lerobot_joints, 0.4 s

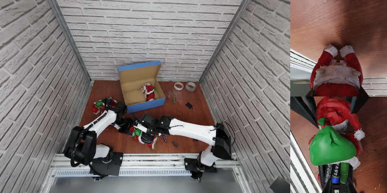R joints 70 98 78 -49 1 -1, 139 66 132, 14 32 -94, 94 -34 2, 20. L joints -15 74 43 -58 35 -91, 163 161 91, -13 -56 -82, 97 -24 1, 47. Camera -135 83 886, 61 1 -79, 7 -100 4
{"right_j1.pos": 70.3, "right_j2.pos": 98.1, "right_j3.pos": 78.3, "right_j4.pos": -49.1, "right_j5.pos": 1.1, "right_j6.pos": -0.6, "right_grip.pos": 22, "left_j1.pos": -14.7, "left_j2.pos": 74.4, "left_j3.pos": 43.4, "left_j4.pos": -57.7, "left_j5.pos": 34.5, "left_j6.pos": -91.3, "left_grip.pos": 51}

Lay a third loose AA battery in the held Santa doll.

{"right_j1.pos": 67.1, "right_j2.pos": 103.6, "right_j3.pos": 85.4, "right_j4.pos": -57.0, "right_j5.pos": -2.8, "right_j6.pos": -0.7, "right_grip.pos": 23, "left_j1.pos": -14.7, "left_j2.pos": 74.4, "left_j3.pos": 43.4, "left_j4.pos": -57.7, "left_j5.pos": 34.5, "left_j6.pos": -91.3, "left_grip.pos": 46}
